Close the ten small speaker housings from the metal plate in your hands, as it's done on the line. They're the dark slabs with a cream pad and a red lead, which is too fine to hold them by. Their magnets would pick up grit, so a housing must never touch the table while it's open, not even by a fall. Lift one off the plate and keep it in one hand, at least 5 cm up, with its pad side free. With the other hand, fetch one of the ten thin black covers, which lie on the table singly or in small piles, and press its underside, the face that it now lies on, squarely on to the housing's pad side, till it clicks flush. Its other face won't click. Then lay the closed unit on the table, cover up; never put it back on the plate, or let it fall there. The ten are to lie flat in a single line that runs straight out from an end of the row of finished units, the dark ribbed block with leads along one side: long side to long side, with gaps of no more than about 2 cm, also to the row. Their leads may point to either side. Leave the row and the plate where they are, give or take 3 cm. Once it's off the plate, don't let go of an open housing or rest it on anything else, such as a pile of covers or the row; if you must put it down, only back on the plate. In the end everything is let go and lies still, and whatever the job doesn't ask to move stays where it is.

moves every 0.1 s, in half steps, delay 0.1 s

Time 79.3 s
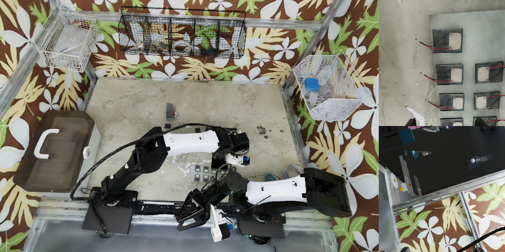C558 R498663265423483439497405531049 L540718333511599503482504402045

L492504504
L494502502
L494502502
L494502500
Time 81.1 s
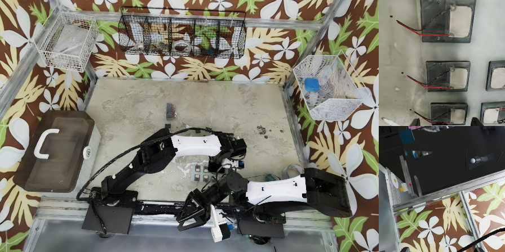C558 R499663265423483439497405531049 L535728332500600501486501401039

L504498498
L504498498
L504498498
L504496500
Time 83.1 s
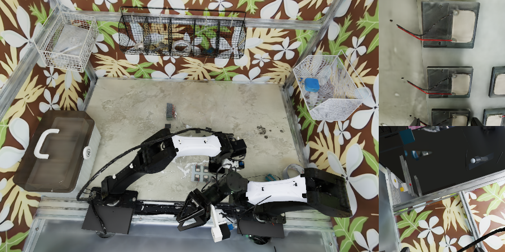C558 R499663265423483439497405531049 L535729332500600501486501401039

L494516498
L494516498
L494516498
L494516498
L494514498
L494514498
L496508498
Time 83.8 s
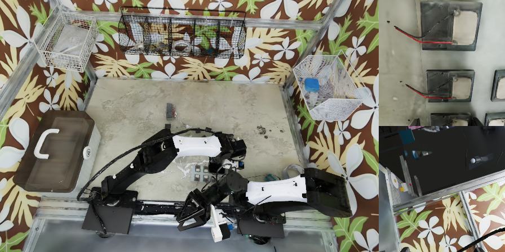C558 R499663265423483439497405531049 L535730332500600501486501401039

L496508498
L496508498
L496508498
L496508498
L496508498
L496508500
L496508500
L496506498
L496506498
L496510498
L496512498
L496512498
L496512498
L496512498
L496512498
L496512500
L496512500
L496512498
L496512498
L496512498
L496512498
L496512498
L496512498
L496512498
R500500500500500500516 L496512498498500502492
R500498500500498500516 L496512498498500502492
R500500500500498500509 L496512500500500502495
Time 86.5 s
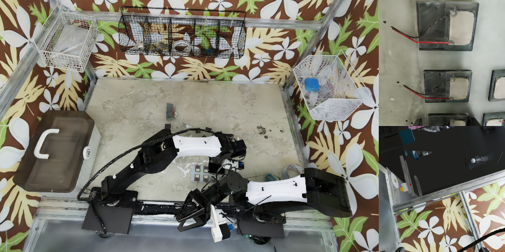C558 R499663265423483439497405531061 L535730331500600500486500401034

L498512500
L498510500
L496512500
R498498502 L496512502500500502493
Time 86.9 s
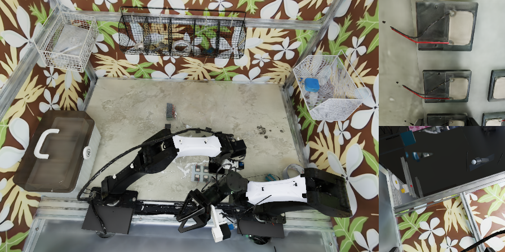C558 R499663264423483438496405531065 L535730331500600500486500401032

R498498502 L496512502500500502493
R498498502 L496512500500500502495
R498496504 L496512498
R498496502 L496512498
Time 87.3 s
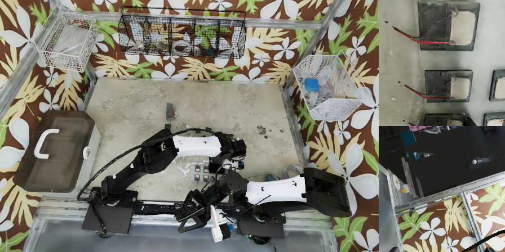C558 R499664264423483438495405531065 L535730332500600500486500401029

R500496502 L496512498
R500496500 L500498500500502500486
L504482502502502496490
L510440505501500488490
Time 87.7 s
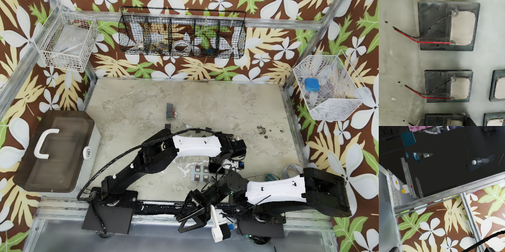C558 R499663264424483438496405531065 L535730332500600500486500401028

L517396511501498480490
R497496520500508500500 L511342521496488464490
R496496538500514500500 L508290534489476448490
R496496590500532500500 L498248542484466427490
R500498630500546500500 L484240539480464415490
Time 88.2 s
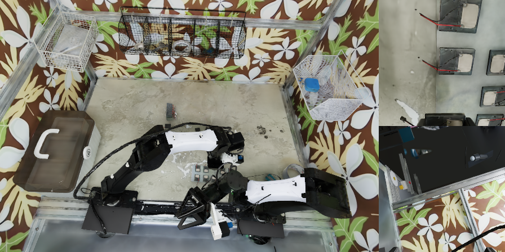C558 R498663268421483442498405531065 L534719335508600497493498400028

R516502661500558498500 L463260524475466409490
R530510667498560496500 L459276514475470403490
R550516664496560494500 L448288497479476395490
R560520659494560494500 L441286487484482387490
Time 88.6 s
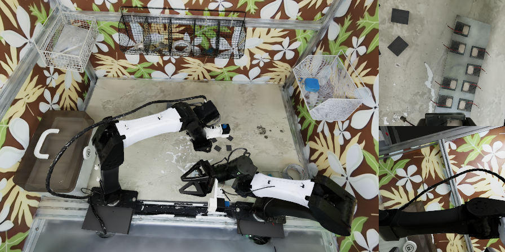C558 R500660296406480472512405528065 L523691341544590493514485402028

R565520633494554494500 L426294464492490378490
R565518607494546494500 L419300446502498374490
R550518570494532494500 L422334424512510379490
R536518544494522494500 L432360411522520387490
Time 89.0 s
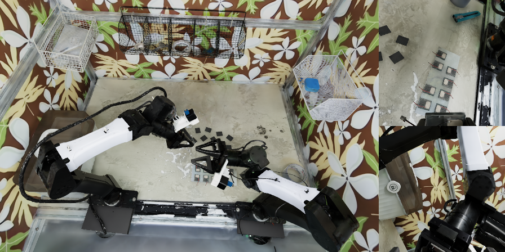C558 R511660320402480503520405522065 L506675337580559496519468407028

R517522519492510494500 L482386427528522413490
R508522506492502496500 L525402447527520437490
R504522502492500496500 L547404470526516453490
R502520500494500496500 L539418482524510465490
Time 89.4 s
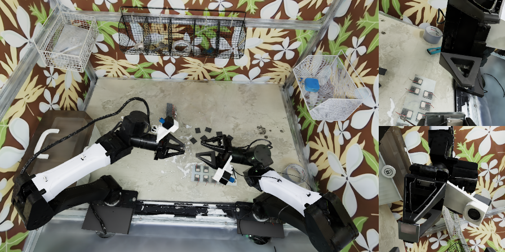C558 R514661324402481510521405522065 L503670327595531493503467406028

R502516498 L520430493521504473490
R502514498 L508424496523502473490
R502512500 L502428494521500475490
R502508500 L498432494519500477490
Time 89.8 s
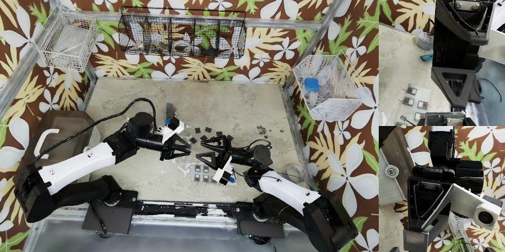C558 R514662324402482510520405524065 L507669327596527491500468405028

R500504500 L498436492519502479490
L496436492519502479490
L496442492517502481490
L498454492513502485490
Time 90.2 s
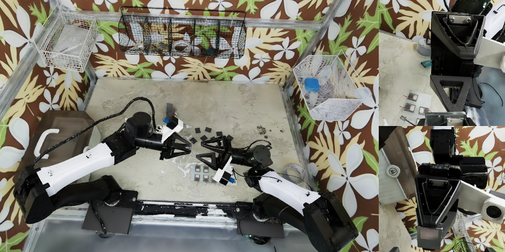C558 R514663324402483510519405524065 L507666327597523492499471404028

L500472496508502492490
L502486498
L502492500
L500494500
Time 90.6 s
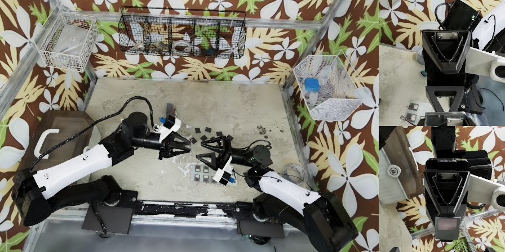C558 R514663324402483510519405525065 L507662326598518493497475403028

hold
hold
hold
hold
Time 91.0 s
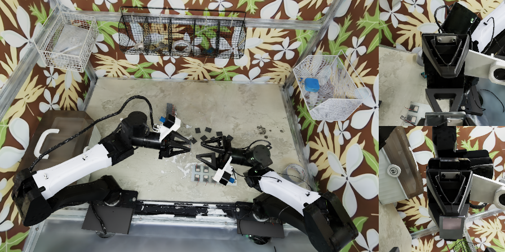C558 R514663324402483510519405524065 L507661326598518493497476403028

L506506496
L514508493
L520512491
L524514497
L522514503
L520514507500494502490
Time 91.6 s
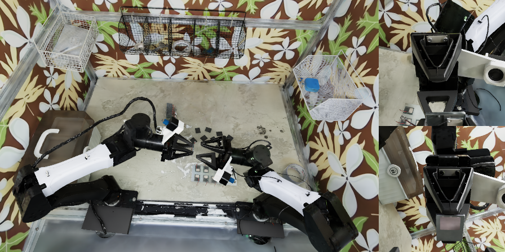C558 R514663324402483510519405524065 L509661324598518489494476403028

L518514507498492502490
L516514507498492502490
L516512507500494500490
L514512509500494500490
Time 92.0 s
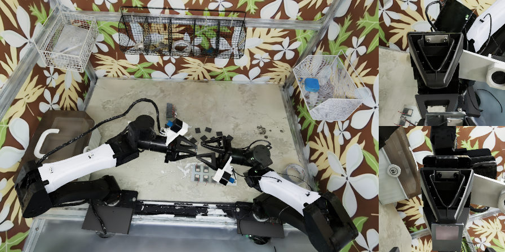C558 R514663324402483510519405524065 L512663323598518490494476403028

L512512509500494500490
L510512507
L508510508
L508512508
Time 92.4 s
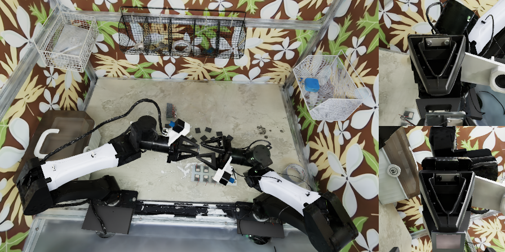C558 R514663324402483510519405524065 L514663323598518490495477403028

L506512506498496502490
L504512506
L502510506
L502510506
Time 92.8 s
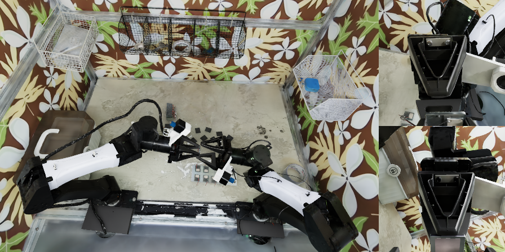C558 R514663324402483510519405524065 L515663323598518490495477403028

L502510506
L502510506
L500510504
L500508500
L498508500
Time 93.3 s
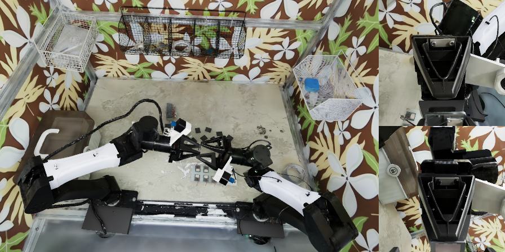C558 R514663324402483510519405524065 L515663324598518492496477403028

L498508498
L498508498
L498506500
L500502500
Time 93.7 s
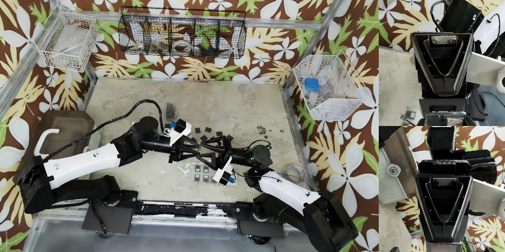C558 R514663324402483510519405524065 L515664324598518492497476403028

hold
hold
R500500500500500500460
R500500500500500500460
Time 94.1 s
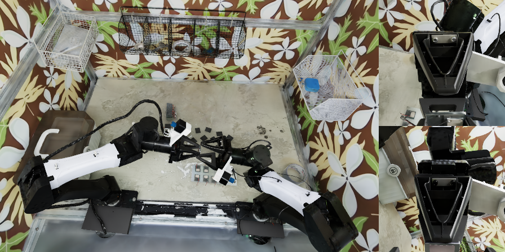C558 R514663324402483510519405524056 L515664324598518492497476403028

R500500500500500500463
R500500500500500500484
R500500500500500500489
R500500500500500500489
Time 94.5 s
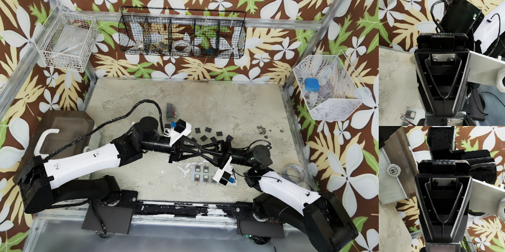C558 R514663324402483510519405524022 L515664324598518492497476403028

R500500500500500500489
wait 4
L500500500500500500514
L500500500500500500506
hold
hold
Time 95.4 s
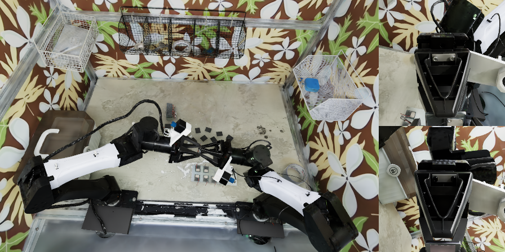C558 R514663324402483510519405524022 L515664324598518492497476403036

hold
hold
hold
L484496501500500500520
L466494502500500500520
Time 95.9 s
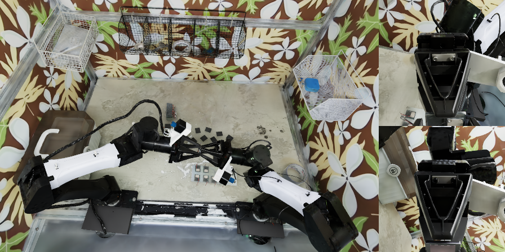C558 R514663324402483510519405524022 L515664324598518492497476403039

L442488511496498504511
L427486522494494508500
L461502564482482533500
L501516600471472556500
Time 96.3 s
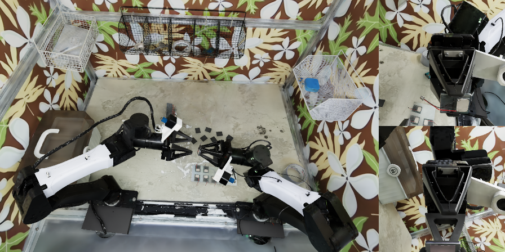C558 R514663324402483510519405524022 L507662329598519498503474403054

L534542624466464574500
L537588638464456588500
L520638625467456600500
L506642614475460603500
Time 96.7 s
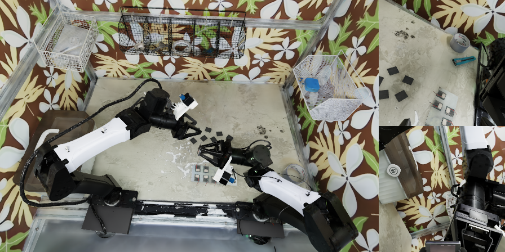C558 R514663324402483510519405524022 L515667349586550508529464411054

L493656598483466607500
L484668583487474611500
L467674560491482607500
L456668544495488600500
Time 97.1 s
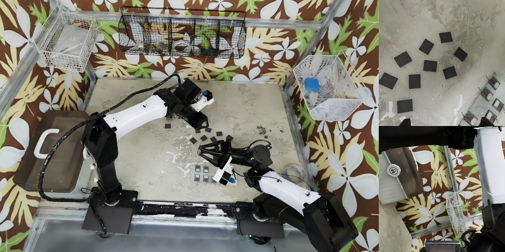C558 R514663324402483510519405524022 L521690368551585513558477422054

L447640521496494578500
L450610506495498556500
L456570496494500538500
L468544496495502526500
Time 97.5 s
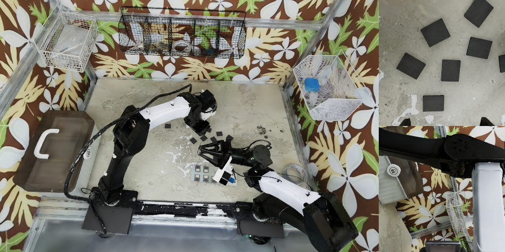C558 R514663324402483510519405524022 L517713372518598510566495425054

L478522495497502518500
L484510495497502512500
L486504495498504510500
L486502493497504510500
